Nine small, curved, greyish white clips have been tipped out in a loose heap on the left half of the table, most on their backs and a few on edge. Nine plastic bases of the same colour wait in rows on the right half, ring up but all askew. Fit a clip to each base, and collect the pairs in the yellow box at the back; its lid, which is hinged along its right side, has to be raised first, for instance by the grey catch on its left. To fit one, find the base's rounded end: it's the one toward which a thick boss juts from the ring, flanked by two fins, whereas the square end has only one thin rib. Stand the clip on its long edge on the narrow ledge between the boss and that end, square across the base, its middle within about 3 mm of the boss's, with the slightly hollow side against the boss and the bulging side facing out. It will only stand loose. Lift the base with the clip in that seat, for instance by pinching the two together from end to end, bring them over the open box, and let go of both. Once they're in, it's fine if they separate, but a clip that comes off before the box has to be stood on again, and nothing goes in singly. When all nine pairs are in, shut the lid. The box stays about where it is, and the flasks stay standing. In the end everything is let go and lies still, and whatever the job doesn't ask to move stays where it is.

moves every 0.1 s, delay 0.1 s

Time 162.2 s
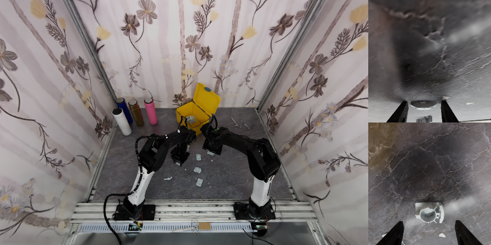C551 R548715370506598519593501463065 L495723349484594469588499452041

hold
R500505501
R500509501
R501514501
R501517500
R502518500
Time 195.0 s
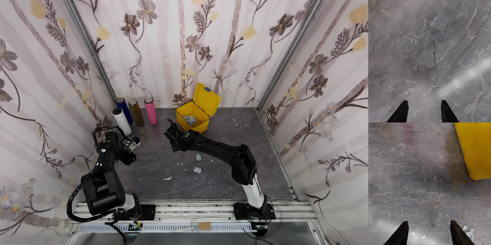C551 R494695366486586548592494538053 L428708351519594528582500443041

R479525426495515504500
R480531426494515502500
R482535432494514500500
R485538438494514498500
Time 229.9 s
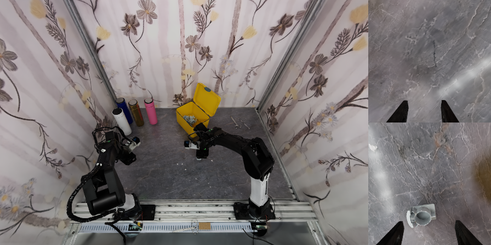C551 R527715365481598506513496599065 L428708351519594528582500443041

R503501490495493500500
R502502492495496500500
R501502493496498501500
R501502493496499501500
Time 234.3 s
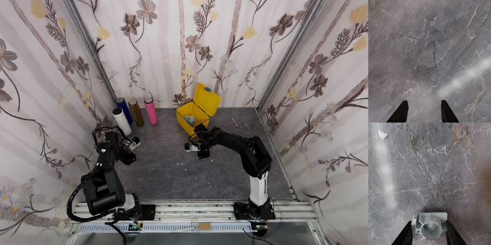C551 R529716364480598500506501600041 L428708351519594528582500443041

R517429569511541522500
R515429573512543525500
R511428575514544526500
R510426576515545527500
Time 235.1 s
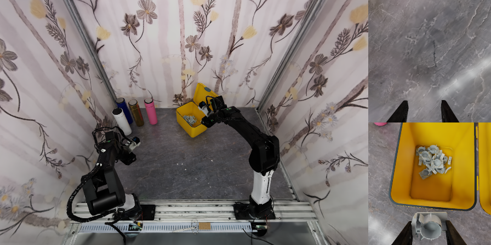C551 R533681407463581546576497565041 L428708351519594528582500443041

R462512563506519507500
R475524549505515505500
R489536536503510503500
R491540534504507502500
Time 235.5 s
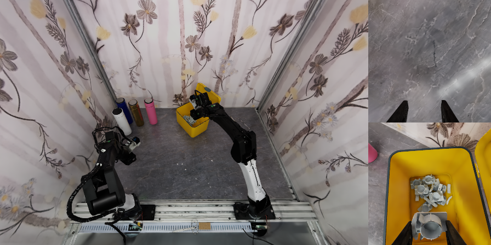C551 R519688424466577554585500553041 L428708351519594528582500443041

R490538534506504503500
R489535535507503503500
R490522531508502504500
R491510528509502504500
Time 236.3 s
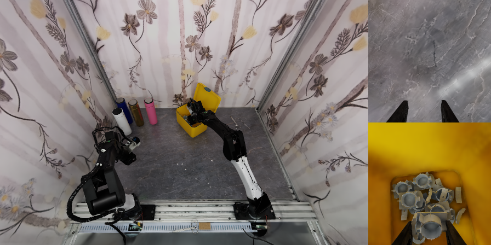C551 R516710432469578554587500550041 L428708351519594528582500443041

R498491514506501503500
R498493513506501502500
R499494511505501502500
R499496508504501501500
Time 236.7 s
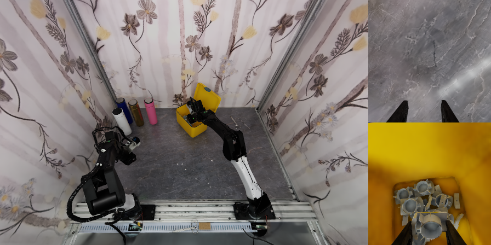C551 R515708434468576557587500549041 L428708351519594528582500443041

R500497505
R501499503
hold
hold
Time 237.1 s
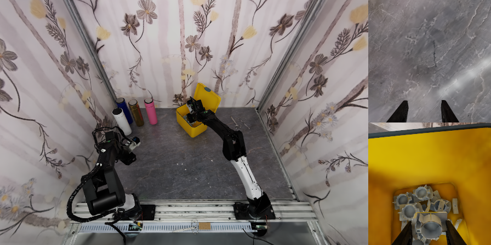C551 R514707436468573560587499549041 L428708351519594528582500443041

hold
hold
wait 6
R501501499499500500515
R501501499499500500515
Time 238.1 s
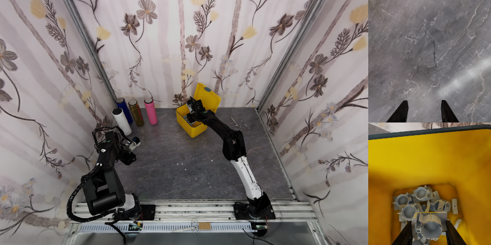C551 R514707436468573560587499549043 L428708351519594528582500443041

R500501499499500500511
hold
hold
hold
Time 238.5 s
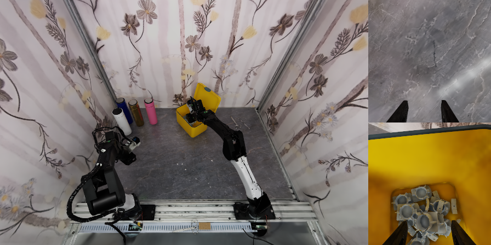C551 R515707436468573560587499549055 L428708351519594528582500443041

R502490495
R504479492
R510453483
R516428475
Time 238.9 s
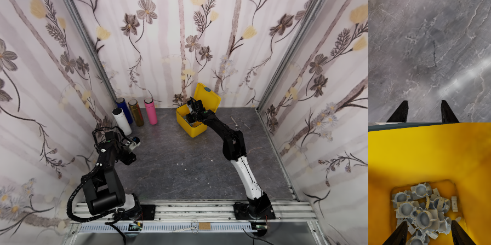C551 R515708435469575558587499549055 L428708351519594528582500443041

R522400471505499503500
R525382472510498505500
R531382477516495507500
R535393481520492507500
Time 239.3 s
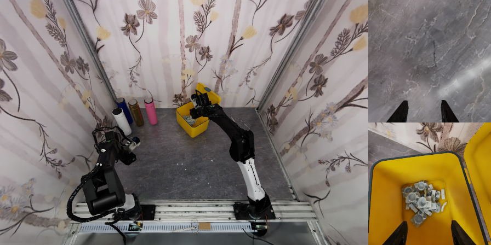C551 R522683428468572561588499548055 L428708351519594528582500443041

R537405485523489507500
R535406489526488508500
R532416504522488513500
R530425516517489519500
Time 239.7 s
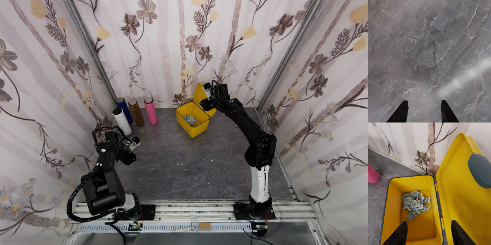C551 R534660425461561569586497551055 L428708351519594528582500443041

R523452529507491523500
R517479538498493525500
R504504531492493521500
R497519520488493516500
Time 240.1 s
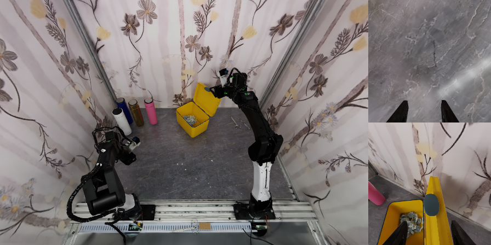C551 R548641438447540575584508554055 L428708351519594528582500443041

R493514503489494510500
R492498494495495507500
R493489490498496504500
R495488492500497503500
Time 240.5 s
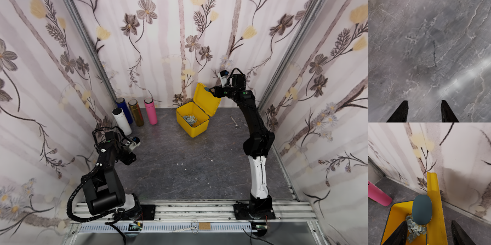C551 R548649442441542569580522555055 L428708351519594528582500443041

R496488493501498502500
R496490494
R497491495
R498491496
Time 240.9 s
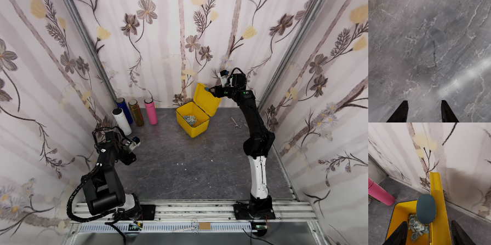C551 R547648441439542567579524556055 L428708351519594528582500443041

R498489496
R499489496
R499490497
R499490499
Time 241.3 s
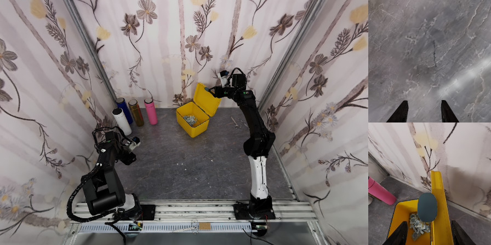C551 R547648441439543567579525556055 L428708351519594528582500443041

R499494500
R500498501
hold
hold
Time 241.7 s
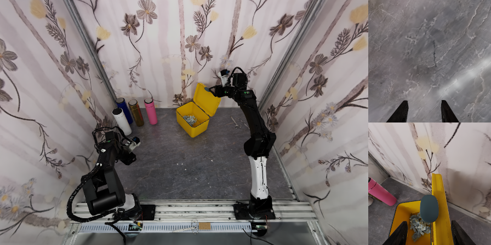C551 R547646440439541568579524557055 L428708351519594528582500443041

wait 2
R495503504501501500500
R490507508501503499500
R487511513501505499500
R483517516501506499500
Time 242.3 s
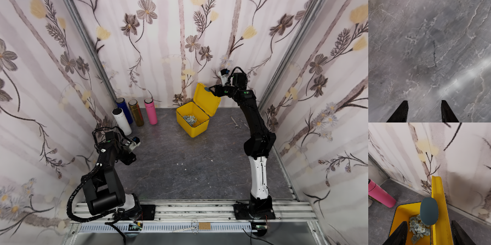C551 R546645441439540569579523556055 L428708351519594528582500443041

R484520518501506499500
R488527520500506498500
R495530519498505498500
R499530516496504498500
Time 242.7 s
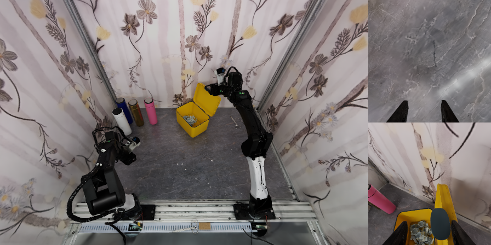C551 R541643442441536572581520556055 L428708351519594528582500443041

R501525513496503499500
R501521510497503499500
R500523508496502499500
R500524508496502498500
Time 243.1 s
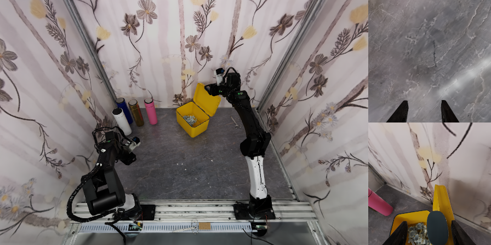C551 R541644444442536573582520554055 L428708351519594528582500443041

R500523507496501499500
R499521506496501499500
R499514503
R499505501
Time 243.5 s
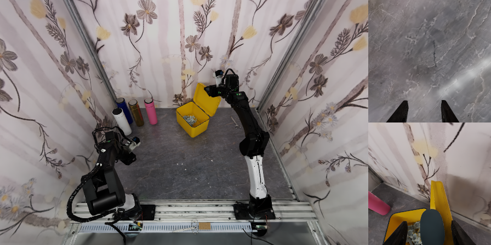C551 R541650446444539573583521552055 L428708351519594528582500443041

R499500499
R499498499
R499498499
R499498499
R500498499
R500498499
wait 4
R500498499500500500468
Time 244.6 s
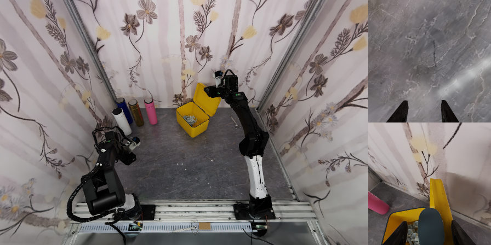C551 R541651446444540573583521552055 L428708351519594528582500443041

R500499499500500500468
R500498499500500500482
R500498499500500500493
R500499499500500500493
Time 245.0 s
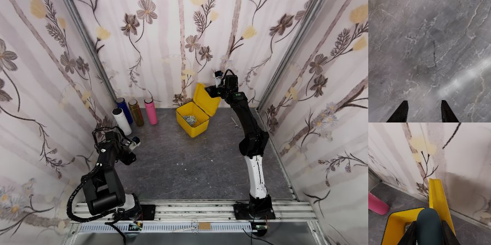C551 R541651446445540573583521552032 L428708351519594528582500443041

R500499499500500500493
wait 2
R492497493505500494490
R483496487509500488490
R470496477515500480490
R462498473519500474490
R459502470521500471490
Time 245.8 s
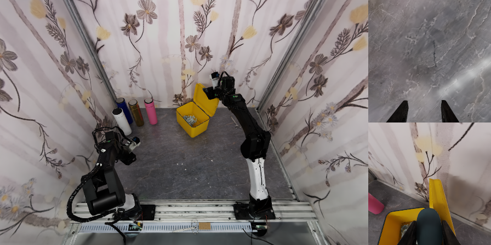C551 R536650442450539577585507552032 L428708351519594528582500443041

R459506471521501470490
R462512473521501470490
R464516475521501470490
R466521476521501470490
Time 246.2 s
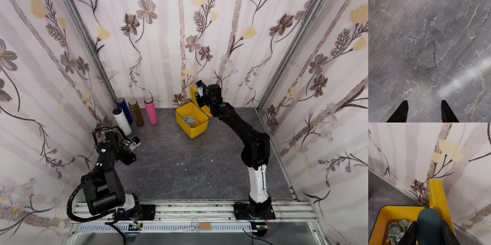C551 R522652432461535585582470550032 L428708351519594528582500443041

R468525477521502470490
R470530479521502470490
R473533481521502470490
R476537483521502470490
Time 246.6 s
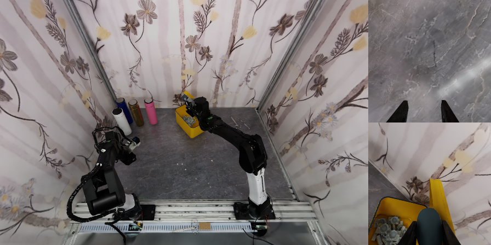C551 R511660424470526592567438540032 L428708351519594528582500443041

R479541486522503469490
R481546490523503468490
R484548492523503468490
R489550495523503469490
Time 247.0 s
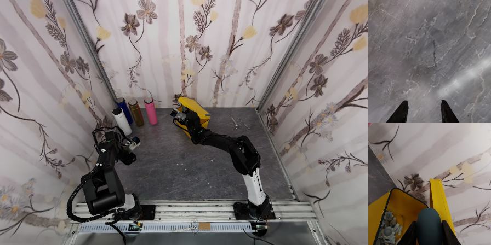C551 R503671418476514596545414524032 L428708351519594528582500443041

R494552497522503469490
R498546500519502473490
R501539500516502477490
R503530501513501483490
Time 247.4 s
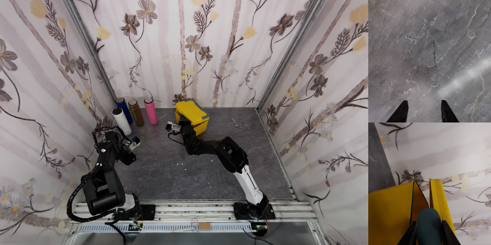C551 R498685415479501598518402505032 L428708351519594528582500443041

R504525501510501486490
R504516501507501490490
R504510502504501494490
R504506502503501496490
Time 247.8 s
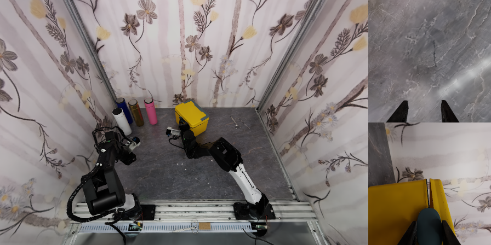C551 R498692415478495597506400496032 L428708351519594528582500443041

R504505502502501497490
R504505502502500498490
R504504502502500498490
R504503502
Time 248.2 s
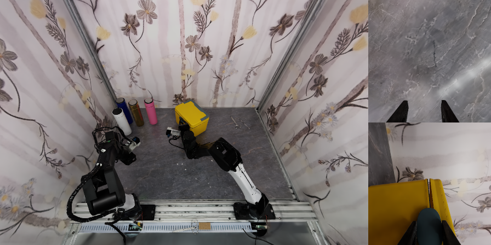C551 R498692415478494597505400495032 L428708351519594528582500443041

R504502502
R504501502
R503500502
R503499502
